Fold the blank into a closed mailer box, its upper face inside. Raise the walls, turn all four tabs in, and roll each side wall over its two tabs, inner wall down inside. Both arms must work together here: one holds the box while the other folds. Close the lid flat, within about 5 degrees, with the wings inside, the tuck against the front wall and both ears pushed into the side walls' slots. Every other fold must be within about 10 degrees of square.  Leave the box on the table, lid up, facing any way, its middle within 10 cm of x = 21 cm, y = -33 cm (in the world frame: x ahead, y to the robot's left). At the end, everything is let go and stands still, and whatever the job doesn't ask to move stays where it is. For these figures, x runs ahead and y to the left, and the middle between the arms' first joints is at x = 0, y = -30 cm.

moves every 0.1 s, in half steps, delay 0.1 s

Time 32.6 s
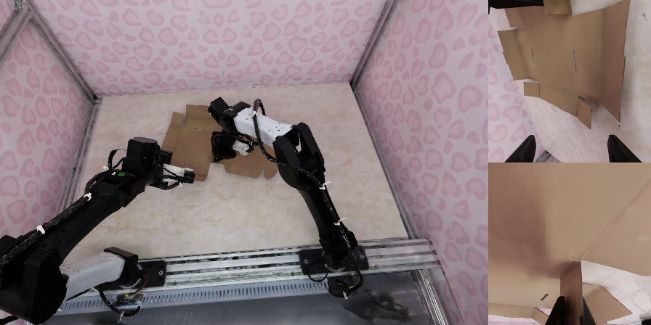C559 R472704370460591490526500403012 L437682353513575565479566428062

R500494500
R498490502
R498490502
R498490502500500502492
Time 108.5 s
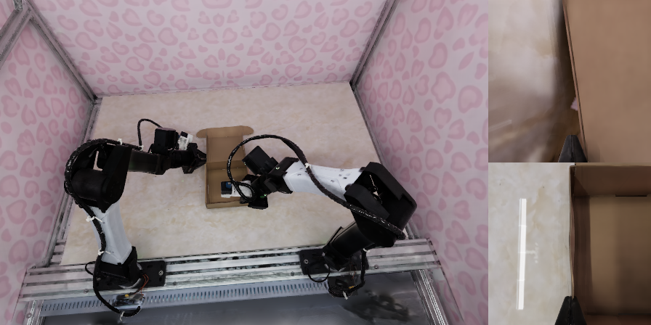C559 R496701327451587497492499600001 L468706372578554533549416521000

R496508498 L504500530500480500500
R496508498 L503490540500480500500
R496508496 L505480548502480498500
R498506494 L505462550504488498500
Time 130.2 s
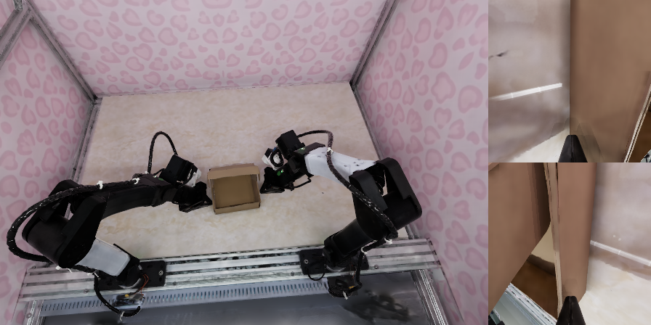C559 R512699336442581491580559513000 L471707329557582510580442514000

R498500500
R496500500
R496500500
R494500500
R494500500
R494500498
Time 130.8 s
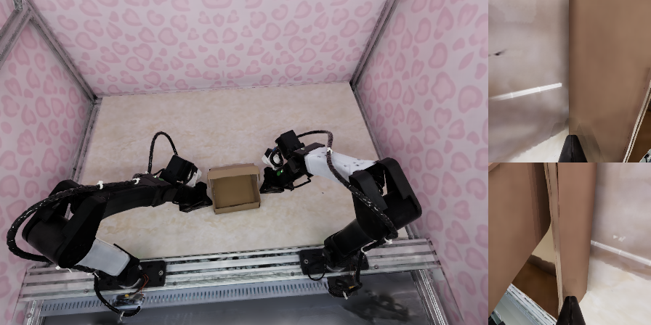C559 R512699336442581490580559512000 L471707329557581510580442514000

R496500500
hold
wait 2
R496500500
hold
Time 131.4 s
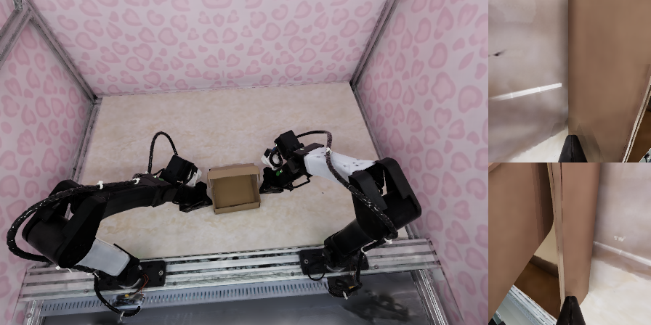C559 R511699336442581490580559512000 L471707329557581510580442514000

hold
R498500502
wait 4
R498500502
hold
R496500502
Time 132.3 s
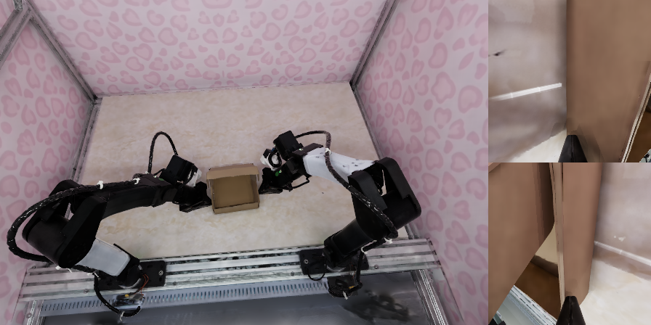C559 R510699336442581490580559513000 L471707329557581510580442514000

hold
hold
hold
hold
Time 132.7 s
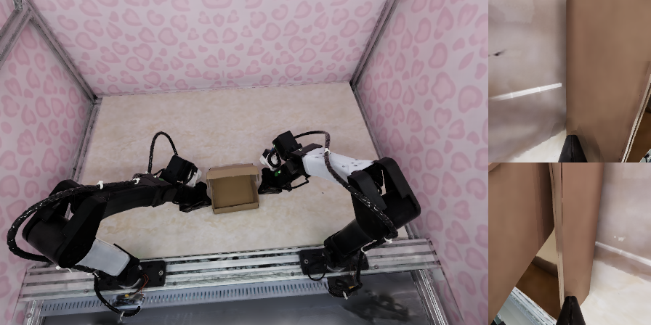C559 R510699336442581490580559513000 L471707329557581510580442514000

hold
R516492501 L486482501
R532486500 L472464500
R530480494504500500500 L471436514502502504500
R525472488508500501500 L480412529502502506500
R513468481510500503500 L492410534502506506500
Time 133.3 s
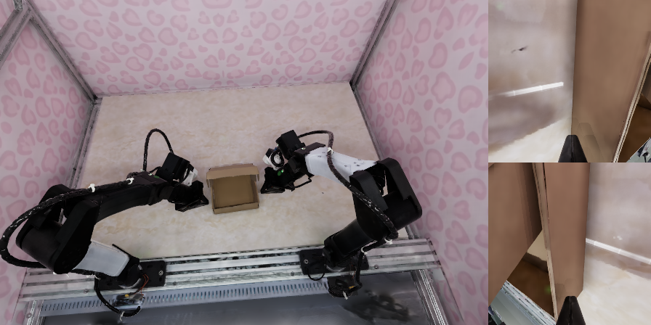C559 R513698336442581491580559512000 L468703330556582510581443516000

R514474475510500501500 L486416529499504510500
R514480473508502499500 L477422520495504514500
R512482473506502498500 L475428516493502516500
R512480475508504499500 L477426520493502516500
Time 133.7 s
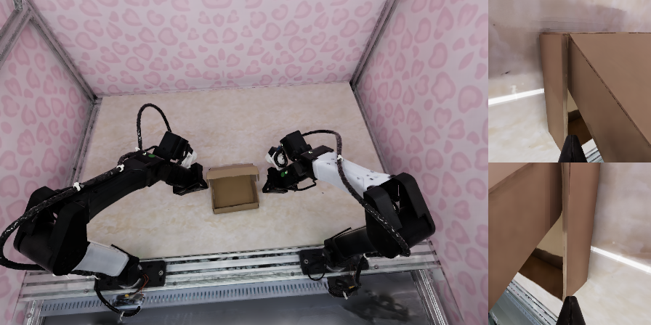C559 R514694335441581497579559516000 L469689337554583511582445513000

R514480475508504499500 L475432518491502517500
R514482477506506498500 L475438514489502519500
R514480475508506499500 L493440516491502515500
R514478473510506499500 L511444517491502511500
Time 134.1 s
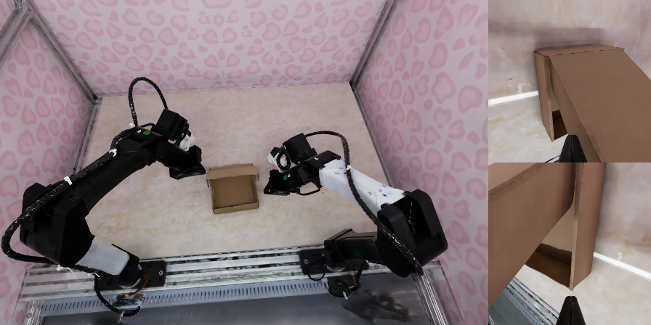C559 R514690332440580502579558518000 L468678343550586511585449513000

R514476469510506499500 L536470502491502507500
R514474471512508499500 L555492488492502505500
R516476473512508499500 L542512467492500503500
R516478471510508499500 L522516465494496504500
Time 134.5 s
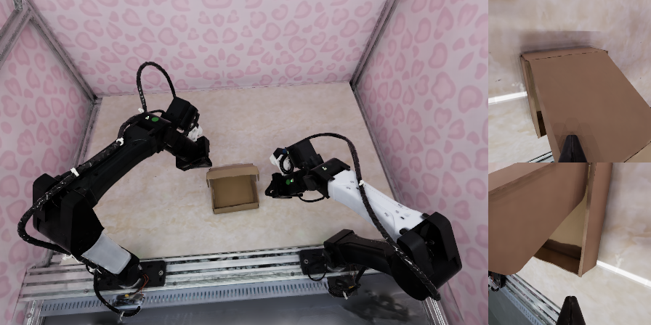C559 R515685329439579510579558521000 L475672345547588508587453512000

R518478473510510499500 L504518468498494502500
R518480473510510499500 L499522464
R518480475512510497500 L499520462
R518482475512510497500 L504520464506498496500
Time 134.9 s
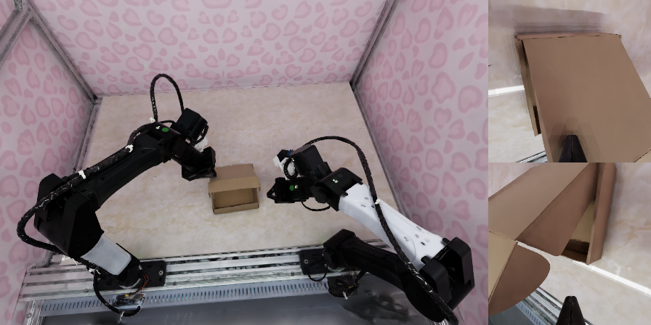C559 R516679325438577518578557524000 L477678339544590505588455515000

R518482477512510497500 L504522470506496496500
R519482479512512497500 L506524476506496496500
R489492481506510496500 L505518484506496496500
R467502486502508496500 L503510492506498496500
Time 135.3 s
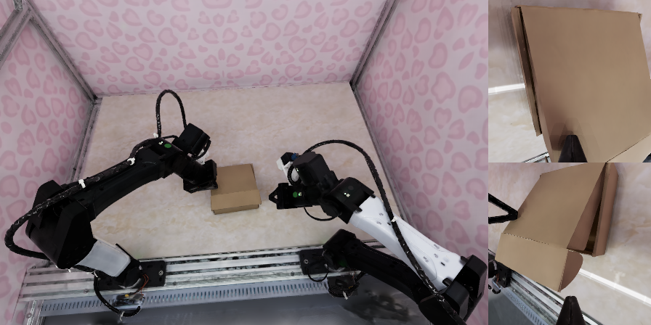C559 R516675321438574525578556527000 L477684332544589504588455515000

R452504493500508498500 L502502498506498496500
R459500509502512500500 L502496500506498496500
R463490517508514505500 L500494498506498496500
R467486520509512509500 L498492498
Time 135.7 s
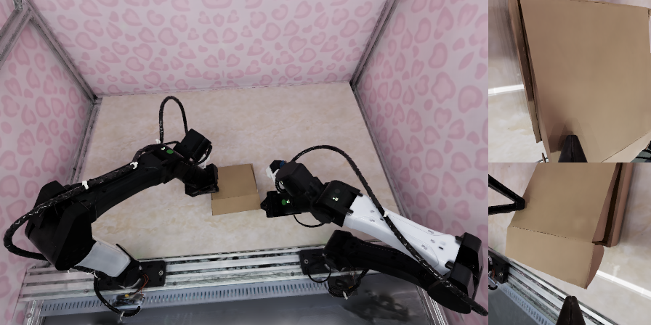C559 R510679316442579521581553526000 L478687332545589505588455515000

R467482518509510511500 L498492498
R471484518509510509500 L498490498
R473486514508508507500 L496492496
R475486514508506507500 L496492496
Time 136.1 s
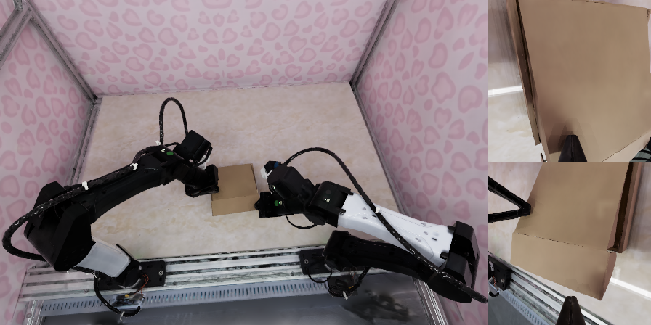C559 R506679316442578523581553525000 L478687332545589506588454515000

R477486514507506509500 L496492496
R475484514507506509500 L496492496
R479482513507504509500 L496492496
R485484513508504507500 L496492498
